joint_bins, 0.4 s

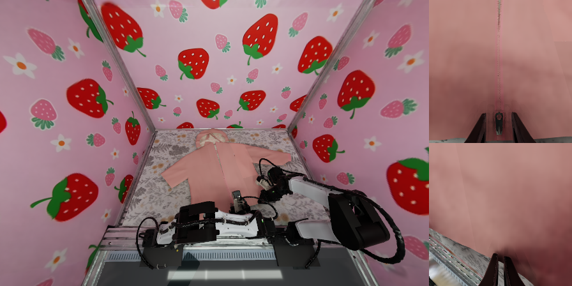R joints 12 82 33 -44 -28 -4, 158 -194 23, -14 45 -88, 22 -85 -47, 9. L joints -88 124 86 -64 -46 -107, 135 -42 60, 71 18 -68, 24 -97 -1, 30. Camera -52 63 799, 64 0 -77, -1 -100 0

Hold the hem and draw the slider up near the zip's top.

127 108 128 108 128 127 18 129 128 127 130 128 129 78
